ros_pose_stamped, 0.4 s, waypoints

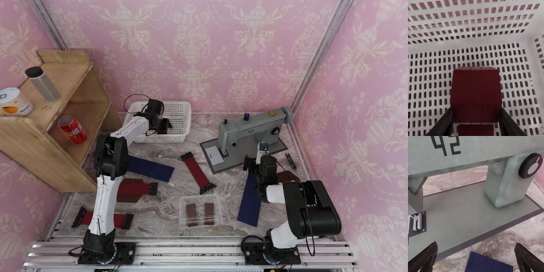R 376 -301 93, 91 -4 -42, -5 -100 0, 95. L 600 180 72, 59 -5 -80, -10 -99 -2, 53. Camera -128 -55 867, 63 0 -77, 0 -100 0
right_pose: {position: {x: 0.3756, y: -0.3014, z: 0.0930}, orientation: {x: 0.843, y: -0.022, z: 0.537, w: 0.012}}
right_gripper: {position: 0.0948}
left_pose: {position: {x: 0.5998, y: 0.1799, z: 0.0718}, orientation: {x: 0.948, y: -0.051, z: 0.314, w: 0.007}}
left_gripper: {position: 0.0534}

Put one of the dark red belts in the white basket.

left_pose: {position: {x: 0.6246, y: 0.1718, z: 0.0758}, orientation: {x: 0.933, y: -0.056, z: 0.354, w: 0.020}}
left_gripper: {position: 0.0485}
